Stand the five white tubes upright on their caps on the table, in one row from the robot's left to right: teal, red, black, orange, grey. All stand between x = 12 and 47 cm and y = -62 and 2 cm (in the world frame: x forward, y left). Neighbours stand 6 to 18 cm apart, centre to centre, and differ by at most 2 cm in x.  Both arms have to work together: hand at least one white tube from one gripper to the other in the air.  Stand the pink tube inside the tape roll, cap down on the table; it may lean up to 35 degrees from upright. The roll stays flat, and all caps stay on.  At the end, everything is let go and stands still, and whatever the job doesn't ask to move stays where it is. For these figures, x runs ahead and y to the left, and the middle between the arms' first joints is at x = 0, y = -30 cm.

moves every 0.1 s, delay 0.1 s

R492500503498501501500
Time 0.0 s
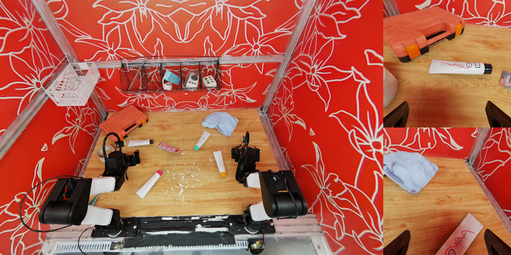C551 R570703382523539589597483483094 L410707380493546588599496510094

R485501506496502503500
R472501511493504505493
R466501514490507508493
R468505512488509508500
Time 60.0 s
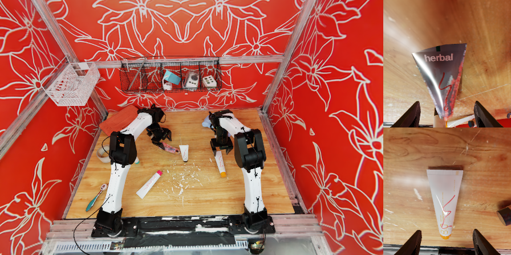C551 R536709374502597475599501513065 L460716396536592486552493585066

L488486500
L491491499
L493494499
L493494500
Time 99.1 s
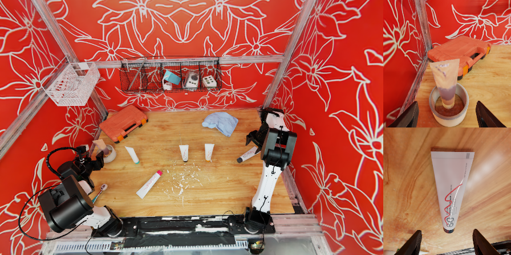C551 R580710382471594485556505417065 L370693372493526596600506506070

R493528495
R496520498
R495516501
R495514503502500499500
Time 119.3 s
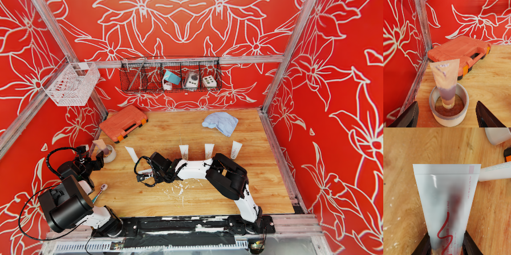C551 R447711352443574535478445580039 L370693372493526596600506506070

R483438523507515541490
R485437524507515541490
R488436524507516541490
R491436525507517541490
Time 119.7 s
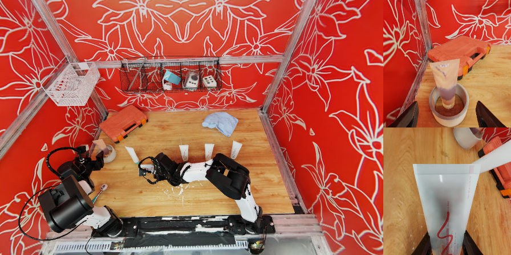C551 R446707356431557544505442582039 L370693372493526596600506506070

R493438524507517541490
R495443524506518540490
R498449524505518539490
R500458523503518538490
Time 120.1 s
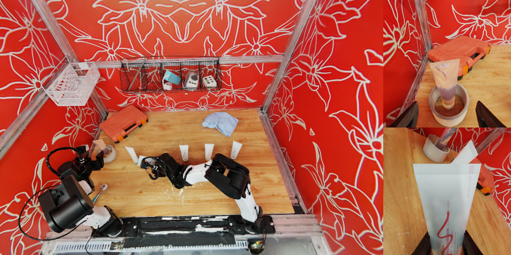C551 R444700361426539555529445578039 L370693372493526596600506506070

R504465522501518537490
R507466521501518537490
R509467520500518537490
R511468519499518537490
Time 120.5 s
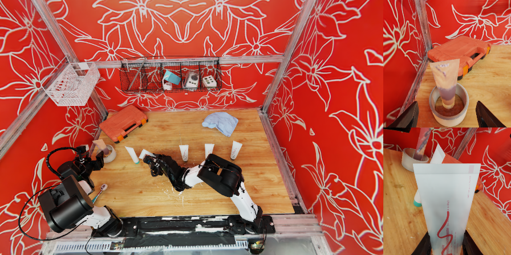C551 R444700367428524565552456573038 L370693372493526596600506506070

R512471517498517535490
R513474516498516534490
R513476513498515532490
R512478511498514530490
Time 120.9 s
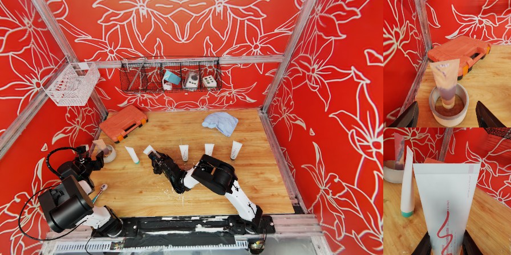C551 R446702371435514575570472566038 L370693372493526596600506506070

R510479509498512528490
R508479507499510526490
R506478505500508524490
R504477503501507522490
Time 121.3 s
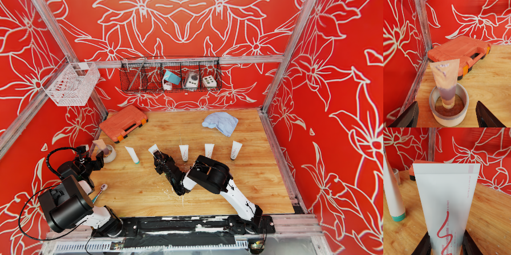C551 R449705374442511581579486559038 L370693372493526596600506506070

R503482502502505518490
R502487501502504515490
R502487501503503513490
R501490500502502511490
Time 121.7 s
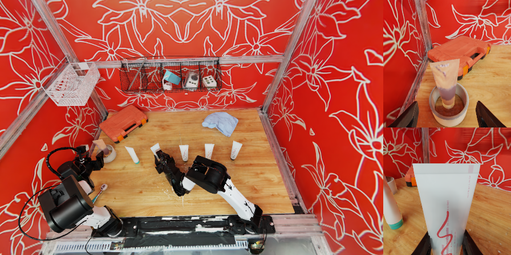C551 R450705375444506583583494556038 L370693372493526596600506506070

R501493499502502509490
R501493499502501508490
R502496498502501507490
R502498498501501506490
